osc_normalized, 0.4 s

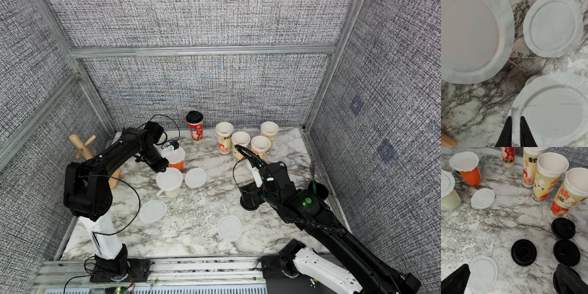R 218 -177 234, 69 32 -65, 42 -91 1, 93. L 367 192 130, 13 -11 -99, -71 -71 -1, 8. Camera -170 -67 874, 66 0 -75, -2 -100 -2

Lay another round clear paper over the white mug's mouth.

[0.000, 0.000, 0.000, 0.000, 0.000, 0.000, -1.00, 0.001, -0.001, -0.002, -0.005, 0.008, 0.004, 1.00]
